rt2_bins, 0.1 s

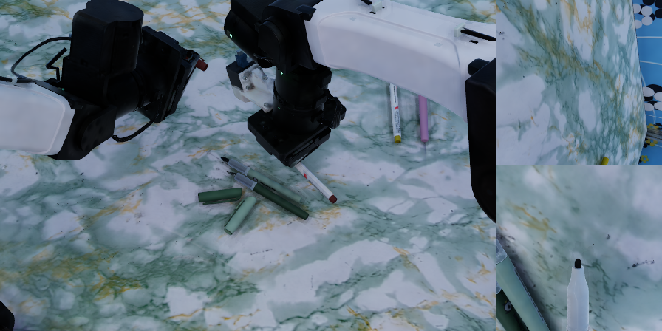R 288 -11 45, -3 -1 -100, 70 -71 -2, 9. L 391 134 93, 76 -39 -51, 42 -30 86, 12. Camera -109 9 707, 49 5 -87, 10 -100 0

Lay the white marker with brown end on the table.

0 129 125 130 133 134 132 255 122 118 128 126 128 123 255
